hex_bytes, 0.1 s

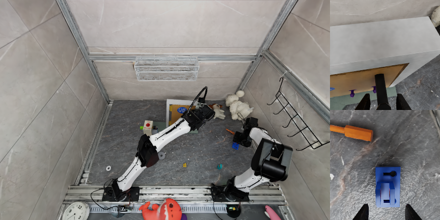R 509 844 423, 13 97 22, 88 -1 -48, 46. L 205 664 519, 20 62 76, 97 0 -25, 31. Camera 901, 0 77 64, 100 0 0

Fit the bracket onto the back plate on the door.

8097F38348118077F480F800800800800800800A88
